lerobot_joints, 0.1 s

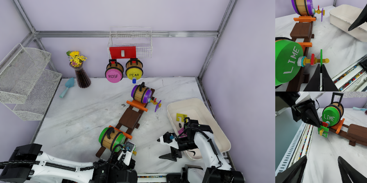R joints -7 62 35 -75 -59 -104, 126 -172 137, 0 87 -50, 100 0 0, 74. L joints -93 85 48 -25 -48 -52, 104 -21 122, 72 -37 -59, -46 -89 -1, 5. Camera -126 -55 884, 64 -1 -77, -2 -100 0
{"right_j1.pos": -7.3, "right_j2.pos": 62.2, "right_j3.pos": 34.9, "right_j4.pos": -74.8, "right_j5.pos": -59.2, "right_j6.pos": -104.4, "right_grip.pos": 77, "left_j1.pos": -92.8, "left_j2.pos": 84.9, "left_j3.pos": 48.3, "left_j4.pos": -24.9, "left_j5.pos": -48.0, "left_j6.pos": -52.4, "left_grip.pos": 5}

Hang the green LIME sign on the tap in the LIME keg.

{"right_j1.pos": -7.3, "right_j2.pos": 62.2, "right_j3.pos": 34.9, "right_j4.pos": -74.8, "right_j5.pos": -59.2, "right_j6.pos": -104.4, "right_grip.pos": 78, "left_j1.pos": -92.8, "left_j2.pos": 85.4, "left_j3.pos": 46.7, "left_j4.pos": -22.9, "left_j5.pos": -47.4, "left_j6.pos": -52.3, "left_grip.pos": 0}
